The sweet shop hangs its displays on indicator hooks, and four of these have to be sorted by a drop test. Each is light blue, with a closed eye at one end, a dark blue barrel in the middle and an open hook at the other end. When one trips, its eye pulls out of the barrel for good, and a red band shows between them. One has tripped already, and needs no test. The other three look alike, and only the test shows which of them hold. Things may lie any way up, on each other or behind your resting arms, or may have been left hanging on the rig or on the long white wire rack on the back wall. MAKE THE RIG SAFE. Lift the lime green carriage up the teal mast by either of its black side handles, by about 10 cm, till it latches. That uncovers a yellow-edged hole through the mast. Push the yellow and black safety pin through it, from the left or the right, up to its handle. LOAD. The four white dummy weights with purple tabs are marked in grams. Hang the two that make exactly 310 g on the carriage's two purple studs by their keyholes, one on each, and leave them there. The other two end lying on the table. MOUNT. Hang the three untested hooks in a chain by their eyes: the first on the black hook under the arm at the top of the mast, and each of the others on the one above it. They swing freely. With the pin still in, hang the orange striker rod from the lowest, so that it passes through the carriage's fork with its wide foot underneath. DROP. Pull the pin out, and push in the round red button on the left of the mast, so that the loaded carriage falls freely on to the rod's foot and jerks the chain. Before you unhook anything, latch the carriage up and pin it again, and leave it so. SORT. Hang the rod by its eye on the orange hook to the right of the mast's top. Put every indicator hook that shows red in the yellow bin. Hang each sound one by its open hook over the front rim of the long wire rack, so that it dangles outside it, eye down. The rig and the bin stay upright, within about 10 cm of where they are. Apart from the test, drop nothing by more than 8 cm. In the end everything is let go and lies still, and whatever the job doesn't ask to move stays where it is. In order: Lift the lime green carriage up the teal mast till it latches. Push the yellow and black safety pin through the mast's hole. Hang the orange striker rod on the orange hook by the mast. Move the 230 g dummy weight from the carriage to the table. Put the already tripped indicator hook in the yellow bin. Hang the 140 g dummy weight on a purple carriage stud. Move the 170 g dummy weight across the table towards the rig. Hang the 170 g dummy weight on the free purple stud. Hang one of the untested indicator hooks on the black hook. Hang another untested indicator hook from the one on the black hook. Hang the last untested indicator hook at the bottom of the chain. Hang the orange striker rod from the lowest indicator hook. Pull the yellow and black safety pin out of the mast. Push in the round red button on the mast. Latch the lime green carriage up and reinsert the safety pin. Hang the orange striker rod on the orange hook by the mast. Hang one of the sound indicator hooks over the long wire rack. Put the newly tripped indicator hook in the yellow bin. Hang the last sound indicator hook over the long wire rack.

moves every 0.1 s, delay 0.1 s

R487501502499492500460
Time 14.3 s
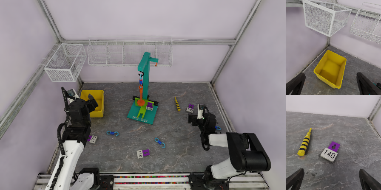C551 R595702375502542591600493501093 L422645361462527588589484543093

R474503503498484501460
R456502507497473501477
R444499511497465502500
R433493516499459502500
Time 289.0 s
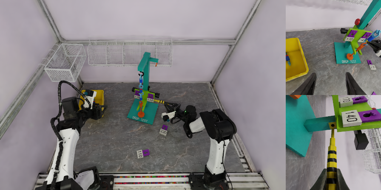C551 R542694390431510571503401517017 L443659357541551576591487459053

L479554450478509523500
L486553460477507514500
L491550467477505508500
L498550474476504502500
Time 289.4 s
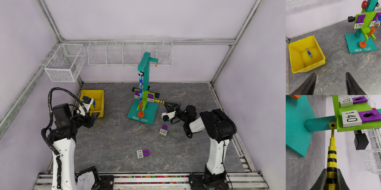C551 R542694390431510571503401517017 L436658349529555578590511459053

L501552478475504498500
L503553481474503496500
L503554482473503495500
L504553482473503495500
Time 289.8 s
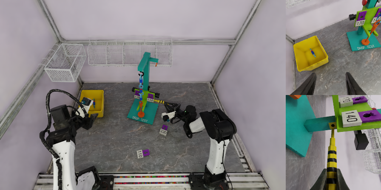C551 R542694390431510571503401517017 L435658348527555579590515459053

L504553482473503494500
L505549482475502494500
L505541482478502494500
L506532482482501494500
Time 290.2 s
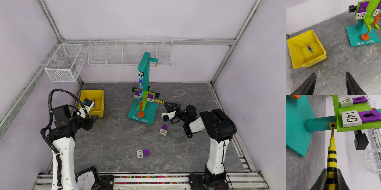C551 R542694390431510571503401517017 L435665348528563572589510456053

L506525483486501495500
L506519485489500495500
L506514488491500496500
L505510491493500497500
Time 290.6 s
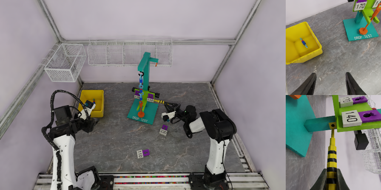C551 R542694390431510571503401517017 L436669345531569566589504454053

L503506495496500498500
L502503497
hold
hold
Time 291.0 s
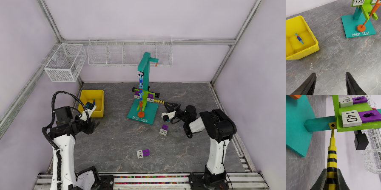C551 R542694390431510571503401517017 L436671344532571563589501454053

hold
L500498501
L500498501
L500498501
L500498501
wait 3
R496500500500499501490
R492500500501499501490
R491500501
R492499501
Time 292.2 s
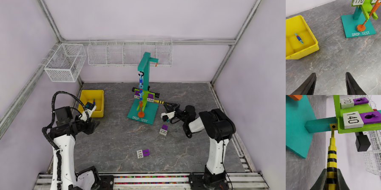C551 R540695390430511570503402517017 L436671343532571563589501454053

R494496503
R495495504
R492494505
R488494505
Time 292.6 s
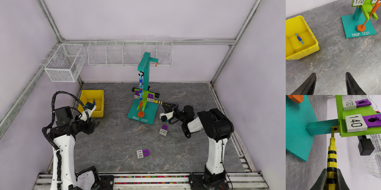C551 R539696390430511570502402517017 L436671344531571563589501454053

R484494505
R479493506
R474492505502498502490
R471492504502497502490
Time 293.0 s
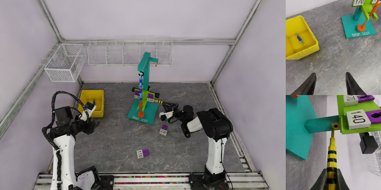C551 R539696392432511573503402518017 L436671344531571563589501455053

R469491502502496502490
R465490500502494502490
R462489498502493501490
R458489496503491501490
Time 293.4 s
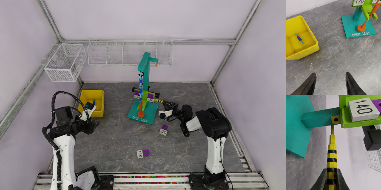C551 R540697396438512577504402518017 L436671344531571563589501455053

R456488492503489502490
R456487489503488502490
R456487487503487502490
R456487486504486502490
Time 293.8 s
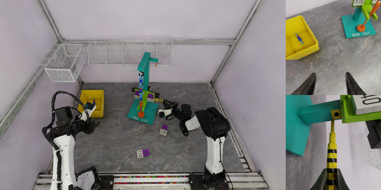C551 R540698397440513579504402519017 L436671344531571563589501455053

R456486486504485502490
R456486486504485502490
R456486486504485502490
R456486486504485502490
R455486485504485502490
R456486486504485502490
R456486486504485502490
R455486485504485502490
R455486485504485502490
R455486485504485502490
R500500500500500500490
hold
R497500499
R497500499
R498500499
R499500500
R500500500500500500490
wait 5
R507499498
R514499497
R519499495
R521499493
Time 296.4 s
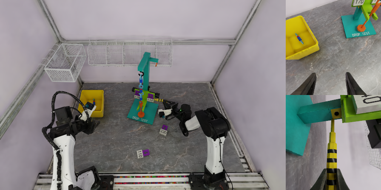C551 R542698397441513579504402519017 L436671344531571563589501455053

R514495489502498500490
R504488486504494501490
R497483484505492501490
R495479485506492502490
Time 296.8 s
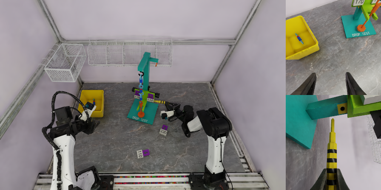C551 R544701395439516577503403523017 L436671344531571563589501455053

R497477487507493502490
R497477488507493502490
R497479488507493501490
R498480488506494501490
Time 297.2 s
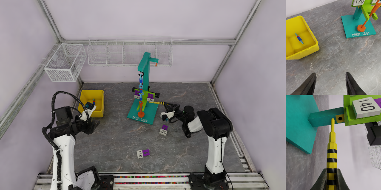C551 R542699392434513574503402521017 L436671344531571563589501455053

R498481488506494501490
R500482490506496501490
R501483493505497501490
R503484494505498501490
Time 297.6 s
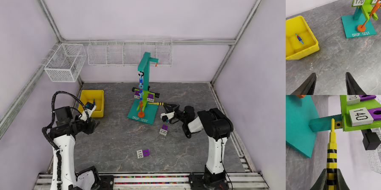C551 R541698390431512571503402520017 L436671344531571563589501455053

R503484495505499501490
R504485496505499500490
R504485496504500500490
R504487497504500500490
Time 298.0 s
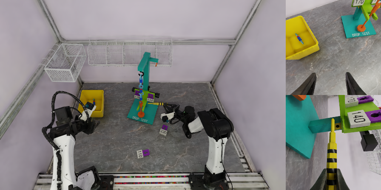C551 R541696390430511570503402518017 L436671344531571563589501455053

R503492499
R502499500
R501502500
R500503500
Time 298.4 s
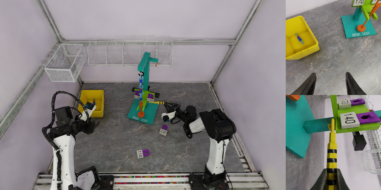C551 R541693389430508571504401515017 L436671344531571563589501455053

R500502500
R500502500
R500502500
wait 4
R499502500500506499490
R498502500500511499490
R499501501501516498490
R498495503503518498490
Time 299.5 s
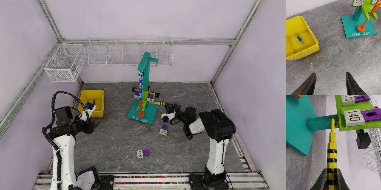C551 R541696388435512575503402518017 L436671344531571564589501455053

R501490506504520498490
R504489507505522498490
R503490507504517498490
R502492506504512499490
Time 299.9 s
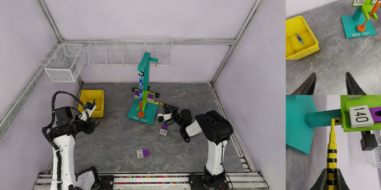C551 R540696389446513583502401517017 L436671344531571564589501455053

R502492506503507500490
R499492506503505500490
R497492504503502501490
R496492503503501501490
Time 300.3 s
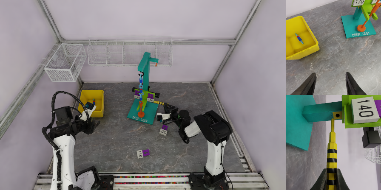C551 R541697390453513587501401516017 L436671344531571564589501455053

R496492503
R496492503
R496492503
R496492503
R497493503
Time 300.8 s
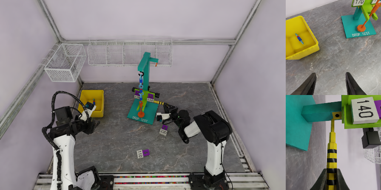C551 R540696390453512587502401515017 L436671344531571564589501455053

R498495502
R499498501
hold
hold
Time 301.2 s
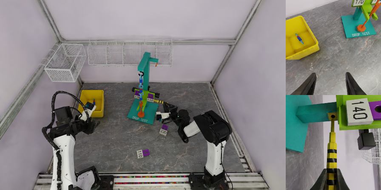C551 R540694391453510588502401513017 L436671344531571564589501455053

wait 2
R499500500
R498499500
R496499500
R495500501
R494501501
R495502502
R492504503
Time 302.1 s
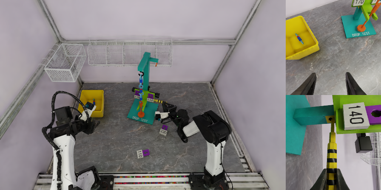C551 R538693391454509588503401511017 L436671344531571564589501455053

R488504503
R484505504
R479505504
R475505503498496500490
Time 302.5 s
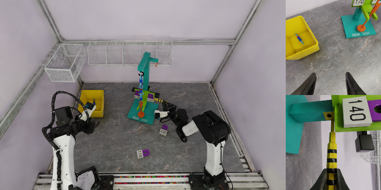C551 R539693393458509591503401511017 L436671344531571564589501455053

R471505501498494500490
R471506497498493500490
R475506495498493500490
R476506494498493500490
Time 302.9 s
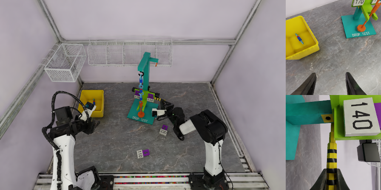C551 R535693395460509591503401511017 L436671344531571564589501455053

R476506495498492500490
R477506494498492501490
R480506494498492501490
R482506493498492501490
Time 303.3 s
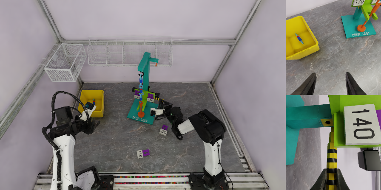C551 R533693396460509591502401511017 L436671344531571564589501455053

R483506492498492501490
R483506492498492501490
R483506492498492501490
R483506492498492501490
R484506492498492500490
R486506492498493500490
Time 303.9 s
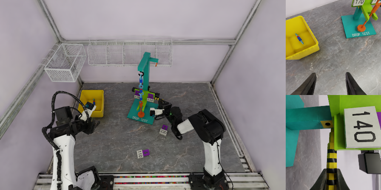C551 R532693397460509591503401511017 L436671344531571564589501455053

R487506492498493500490
R487506492498493500490
R488505492498493499490
R488505492499493499490
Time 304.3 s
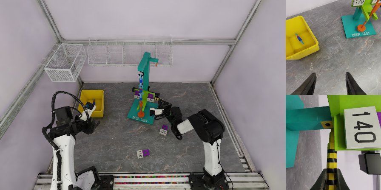C551 R532693397460509591504401511017 L436671344531571564589501455053

R488505492499494499490
R489505492499494499490
R490504493499494499490
R490504493499494499490
R491504493499495499490
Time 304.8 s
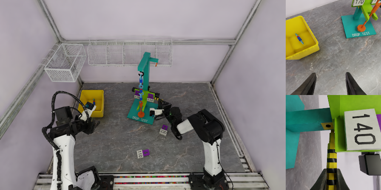C551 R531693396459509591504401511017 L436671344531571564589501455053

R491504493499495499490
R491504494499495499490
R491504494499495499490
R491504494499495499490
R491504494499495499490
R491504494499495499490
R491504494499495499490
R491504494499495499490
R499503493499495499490
R507503492499496499490
R513502491499497499490
R519502490
R526502493499500499490
R532501495499503499490
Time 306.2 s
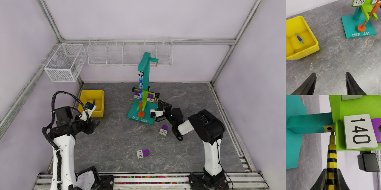C551 R532693394454508589504401511017 L436671344531571564589501455053

R535498497500505499490
R538495499501506499490
R540492501501508500490
R539490503502509500490
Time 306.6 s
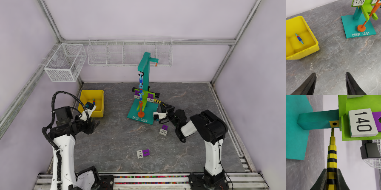C551 R536696391452510587503401513017 L436671344531571564589501455053

R537489504503510500490
R531488506503509500490
R528486510504510500490
R526484512504511500490
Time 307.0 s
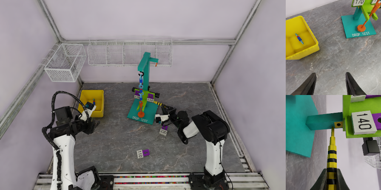C551 R537697388447512584502401516017 L436671344531571564589501455053

R526484512504512500490
R523485511504511499490
R521486510503510499490
R520486510503509499490
R520486510503509499490
R520486510504509499490
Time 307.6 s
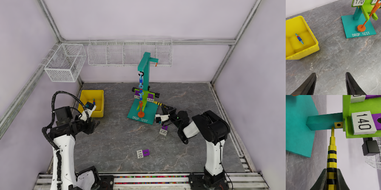C551 R537697388447512584502401516017 L436671344531571564589501455053

R520486510504509499490
R520486510504509499490
R520486510504509499490
R520487510504509500490
R519488510503509500490
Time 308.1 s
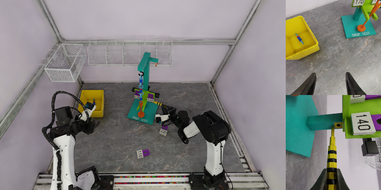C551 R537697387447513584501401516017 L436671344531571564589501455053

R519491510503509501490
R516494509502509501490
R515499509501509500490
R513502507500508500490
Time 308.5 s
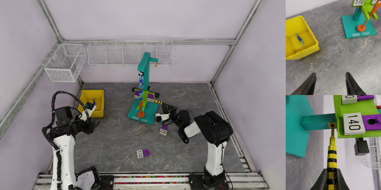C551 R538693388448509585502401512017 L436671344531571564589501455053

R510503506499506500490
R507503504499504500490
R504503502
R501503501
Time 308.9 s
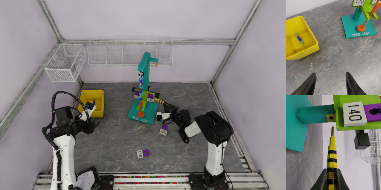C551 R541693390452509587502401512017 L436671344531571564589501455053

R499503500
R499503499
R499503499
R499503499
R499503499
R499503499
R499503499
R499503499
R499503500
R501504499500492500490
R503505499500484501490
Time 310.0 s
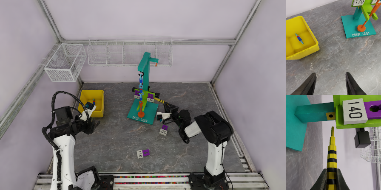C551 R541693390452509587503401512017 L436671344531571564589501455053

R500505499500485501490
R492502497501488501490
R483496497502491501490
R482493498503494501490
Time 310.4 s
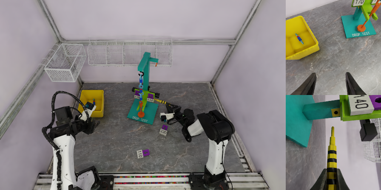C551 R544696390445511583502401515017 L436671344531571564589501455053

R486493500503496501490
R490495500502497500490
R493496501502498500490
R493496501
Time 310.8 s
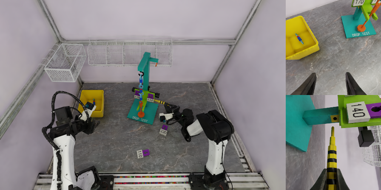C551 R542695390443510582502401514017 L436671344531571564589501455053

R493496501502498500490
R494497501
R496499500
R498500500
hold
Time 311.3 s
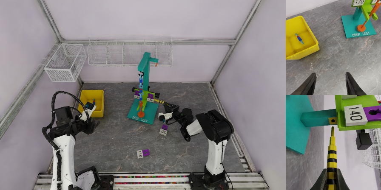C551 R541694390442509581503401513017 L436671344531571564589501455053

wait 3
R502499499501496500490
R504498498501492501490
R502499498501493501490
R500499500501495501490
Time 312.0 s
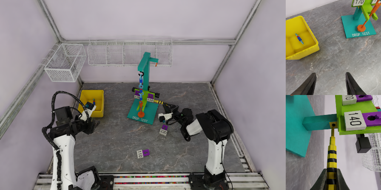C551 R540694389437509577502401513017 L436671344531571564589501455053

R498498501
R497498501
R500498501
R502499501
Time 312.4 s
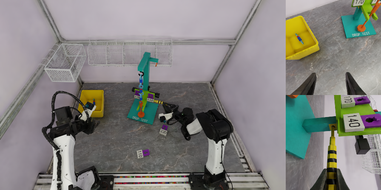C551 R539694389435508576502401512017 L436671344531571564589501455053

R502500501
R503500501
R502500501
R502500501
R502500501
R502500501
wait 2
R501500502
R503500503500501500490
R502499504
R502500504
R500500503
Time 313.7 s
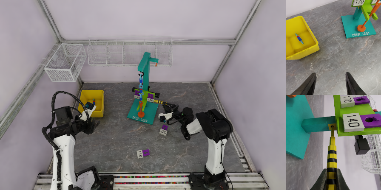C551 R539694390435507576503401511017 L436671344531571564589501455053

R498501502
R498501502
R498502502
R498502503
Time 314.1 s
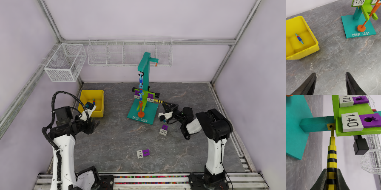C551 R538693390435506576503401511017 L436671344531571564589501455053

R496503503
R494503503
R492503503
R492503502
